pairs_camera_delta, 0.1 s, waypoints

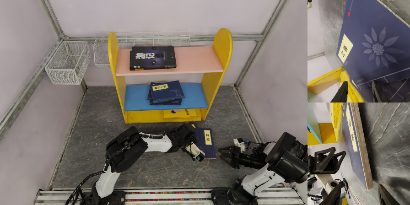R 357 271 845, -79 -6 62, 38 75 55, 58. L 224 209 890, 64 13 75, -57 73 37, 37. Camera 872, 0 -64 -77

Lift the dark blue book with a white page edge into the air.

R: position x=+0 y=+9 z=+11 rotation rx=-0.1 ry=+0.2 rz=-0.2 grip=+1 | L: position x=+0 y=+2 z=-1 rotation rx=+0.0 ry=-0.2 rz=+0.0 grip=-1
